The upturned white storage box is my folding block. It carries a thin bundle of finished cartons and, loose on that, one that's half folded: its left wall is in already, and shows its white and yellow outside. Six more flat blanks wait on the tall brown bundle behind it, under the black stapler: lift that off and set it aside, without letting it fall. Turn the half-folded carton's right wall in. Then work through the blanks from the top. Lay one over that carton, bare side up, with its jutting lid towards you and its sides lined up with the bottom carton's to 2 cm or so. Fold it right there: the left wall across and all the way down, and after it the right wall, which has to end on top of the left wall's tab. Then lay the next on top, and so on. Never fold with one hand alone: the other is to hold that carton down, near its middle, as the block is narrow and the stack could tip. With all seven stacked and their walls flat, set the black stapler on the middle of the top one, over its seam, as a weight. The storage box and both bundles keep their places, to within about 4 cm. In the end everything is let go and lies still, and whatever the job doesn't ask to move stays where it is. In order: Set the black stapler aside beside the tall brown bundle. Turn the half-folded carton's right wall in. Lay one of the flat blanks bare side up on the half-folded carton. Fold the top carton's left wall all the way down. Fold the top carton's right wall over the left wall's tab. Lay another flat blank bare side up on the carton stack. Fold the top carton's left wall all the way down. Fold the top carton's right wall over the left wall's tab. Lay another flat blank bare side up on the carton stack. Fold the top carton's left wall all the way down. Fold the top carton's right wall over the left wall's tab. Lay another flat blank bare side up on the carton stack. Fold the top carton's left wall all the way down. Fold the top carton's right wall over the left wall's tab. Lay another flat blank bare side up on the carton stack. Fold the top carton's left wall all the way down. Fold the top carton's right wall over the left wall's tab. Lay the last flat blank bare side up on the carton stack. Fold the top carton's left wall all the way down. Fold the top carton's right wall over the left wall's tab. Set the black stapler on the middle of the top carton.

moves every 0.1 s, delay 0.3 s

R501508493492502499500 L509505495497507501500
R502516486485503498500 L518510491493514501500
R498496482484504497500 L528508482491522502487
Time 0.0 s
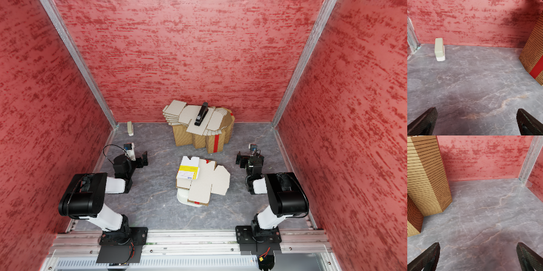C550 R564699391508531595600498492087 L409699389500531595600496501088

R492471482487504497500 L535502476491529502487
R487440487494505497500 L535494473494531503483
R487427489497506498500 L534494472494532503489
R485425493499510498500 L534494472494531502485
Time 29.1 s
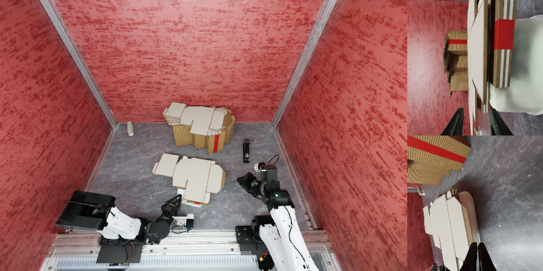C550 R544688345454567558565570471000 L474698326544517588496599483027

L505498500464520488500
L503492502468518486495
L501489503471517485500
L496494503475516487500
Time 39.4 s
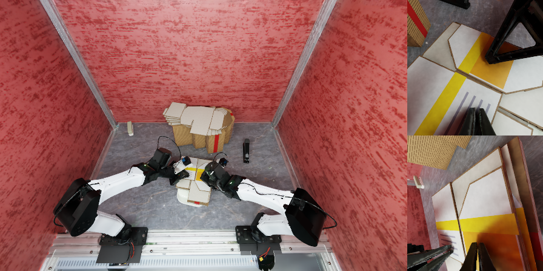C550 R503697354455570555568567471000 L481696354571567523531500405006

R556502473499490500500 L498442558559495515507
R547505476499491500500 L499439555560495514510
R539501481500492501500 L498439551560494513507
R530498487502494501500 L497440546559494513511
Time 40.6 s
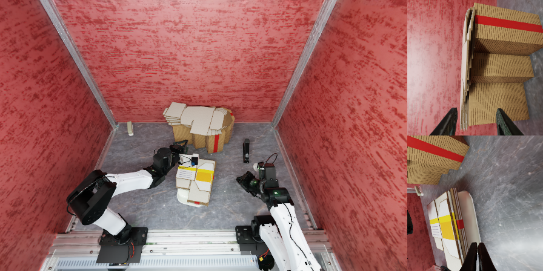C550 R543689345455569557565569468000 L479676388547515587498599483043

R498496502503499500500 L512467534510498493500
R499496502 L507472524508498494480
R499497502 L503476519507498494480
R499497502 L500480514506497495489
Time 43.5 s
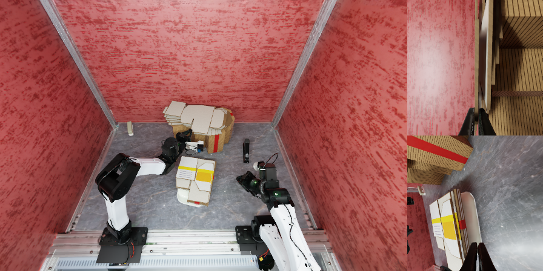C550 R543687345454567558566570471000 L483672407542501591498600499003

L494469497503497501498
L490466472503494500498
L486464446504493499498
L485474423503493500498
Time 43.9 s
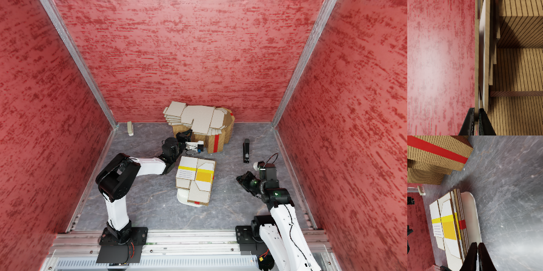C550 R543687345454567558566570471000 L483673408542502591498600499003

L487488414501494501498
L484500417499492503498
L480507421497490505498
L478507422498489505498
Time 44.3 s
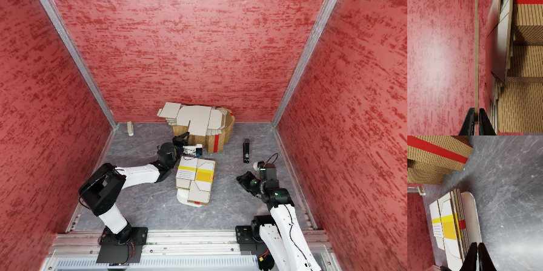C550 R543687345454567558566570471000 L480664392538500593499600501003

L476505423498489505498
L477501426499490501498
L477499431500490498498
L482510437499493492498
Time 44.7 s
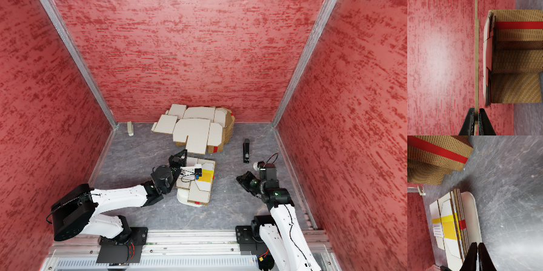C550 R543687345454567558566570471000 L479663364535501594497600500003

L486522441497496488498
L492542456496499488498
L496553469496501489498
L497555484497501495498
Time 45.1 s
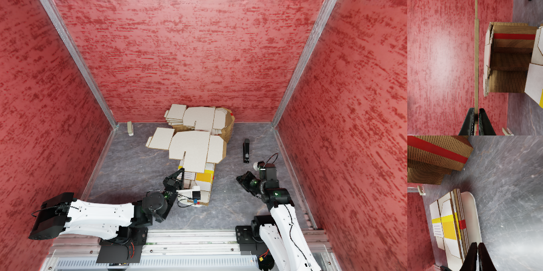C550 R543687345454567558566570471000 L479662339536499593502600500003

L497548490498501499498
L496531494499502500498
L496524496500502503498
L495513497
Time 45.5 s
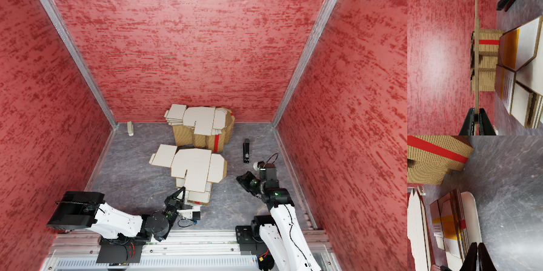C550 R543687345454567558566570471000 L479681328538503592500600497003

L496507497
L496502497
L495502497
L495503497
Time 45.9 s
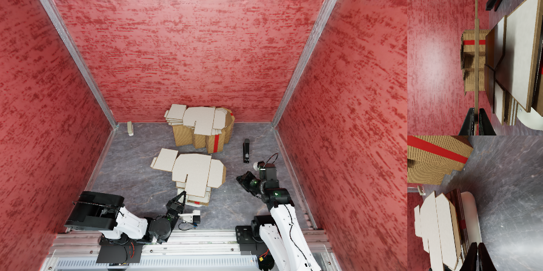C550 R543687345454567558566570471000 L480689328539504592496600497003

L495503498
L496502498
L498500499
hold
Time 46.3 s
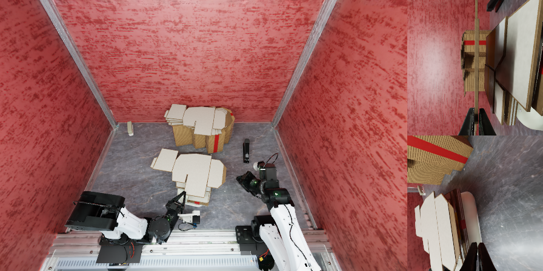C550 R543687345454567558566570471000 L479689327539504592497600497003

hold
hold
hold
hold
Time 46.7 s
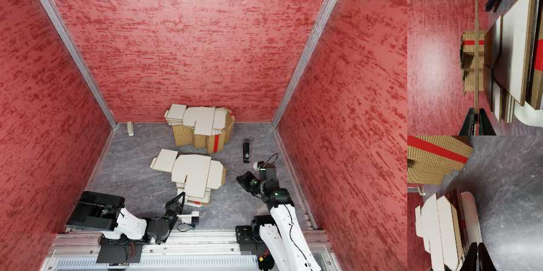C550 R543687345454567558566570471000 L478690327540504592496600497003

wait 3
L501504499499500498498
L502507499498500496498
L502514498497500497498
L501520499497500499498
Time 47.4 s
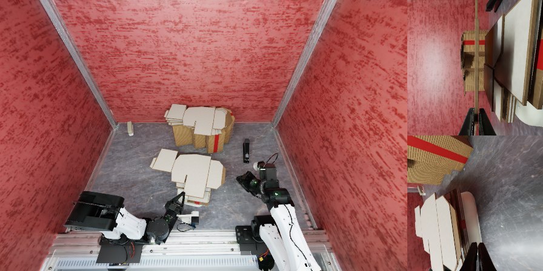C550 R543687345454567558566570471000 L478689327540504592497600497003

L500519499498499501498
L500517500499499502498
L500511500499499501514
L499507501499499500508
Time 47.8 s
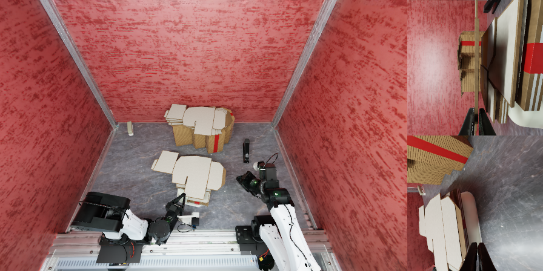C550 R543687345454567558566570471000 L479693327540505591497600496003

L499507501499499500523
L499508501499499500515
L491517500498498506510
L483524498497498511500
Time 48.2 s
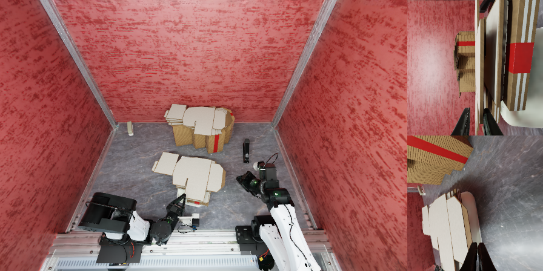C550 R543687345454567558566570471000 L479695326540506591496600495015

L479526497492501512500
L479523498487504510500
L488518500479509504500
L496519500473515502500
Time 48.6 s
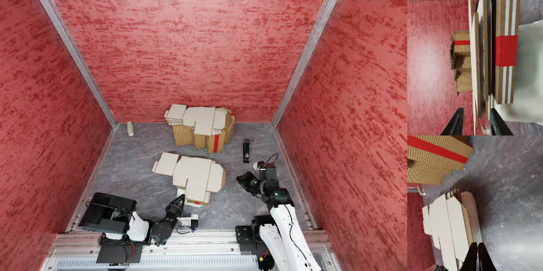C550 R543687345454567558566570471000 L477698326540510591492599493027

L499517503468517498494
L502513502464519495494
L503502503464519490493
L506492503465519486500
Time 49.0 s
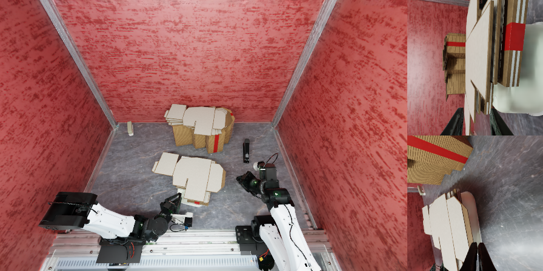C550 R543687345454567558566570471000 L474696327548521585499597476026

L502489504469517485500
L499490504472516486500
L493494504476514487495
L491495503478513488495
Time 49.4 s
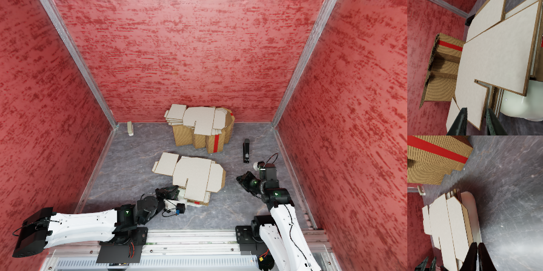C550 R543687345454567558566570471000 L471690334561533572513586450019

L489496503480513488500
L488494503480513487500
L487492504480513486500
L486492503480514485500
